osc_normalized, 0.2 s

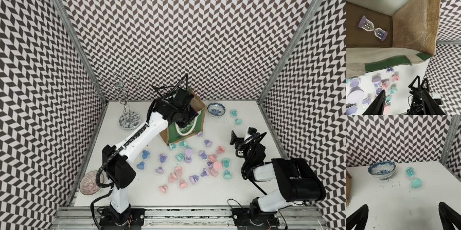R 377 -308 122, 99 -4 -15, -5 -100 -3, 92. L 380 -19 262, 48 -45 -75, 36 -69 63, 52. Camera -112 62 883, 63 1 -77, 0 -100 -1

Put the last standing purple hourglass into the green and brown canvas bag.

[0.000, 0.000, 0.000, 0.000, 0.000, 0.000, -1.00, -0.214, -0.002, -0.237, 0.320, -0.146, -0.265, -0.23]
